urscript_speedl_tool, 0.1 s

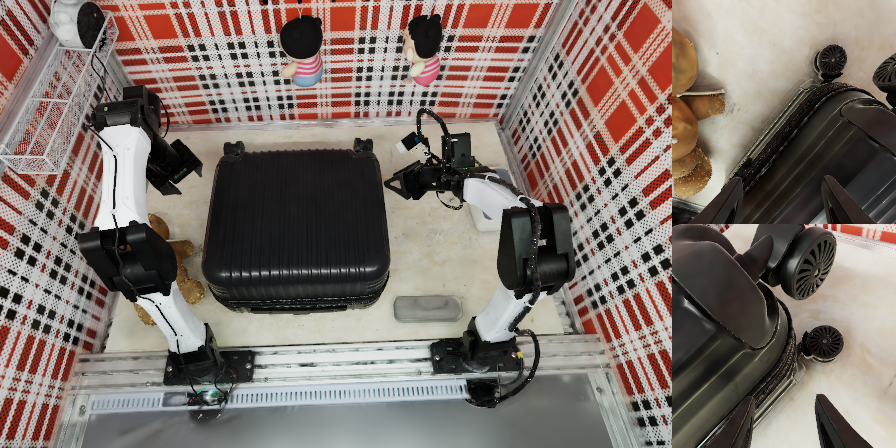R 144 787 588, -74 55 38, 60 30 74, 45. L -341 696 518, 10 98 19, 74 -20 65, 53. Camera 930, 0 86 50, 100 1 0

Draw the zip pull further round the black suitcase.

speedl(in_tool([-0.115, -0.079, -0.031, 0.25, 0.16, -0.28]), a=5) # right
rq_move(138) # right
speedl(in_tool([0.065, 0.077, 0.007, -0.02, 0.16, 0.45]), a=5) # left
rq_move(92) # left
